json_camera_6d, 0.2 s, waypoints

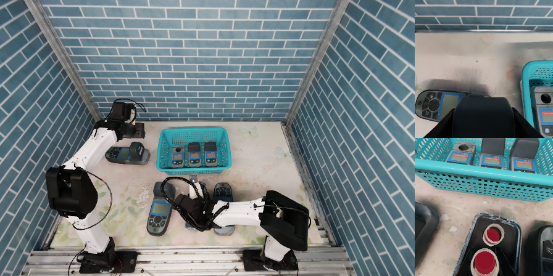R -48 235 857, -13 -21 97, 98 -17 9, 24. L -331 -32 927, -3 1 100, 100 -2 3, 63. Camera 890, 1 -64 -76
{"right": {"position": [-0.048, 0.235, 0.857], "rotation": [-0.147, -0.961, -0.232, 0.981, -0.171, 0.089], "gripper": 0.024}, "left": {"position": [-0.331, -0.032, 0.927], "rotation": [-0.015, -1.000, 0.009, 1.000, -0.015, 0.027], "gripper": 0.063}}

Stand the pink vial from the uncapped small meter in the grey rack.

{"right": {"position": [-0.056, 0.229, 0.852], "rotation": [-0.114, -0.964, -0.240, 0.979, -0.151, 0.140], "gripper": 0.013}, "left": {"position": [-0.331, -0.032, 0.927], "rotation": [-0.016, -1.000, 0.009, 0.999, -0.015, 0.029], "gripper": 0.053}}
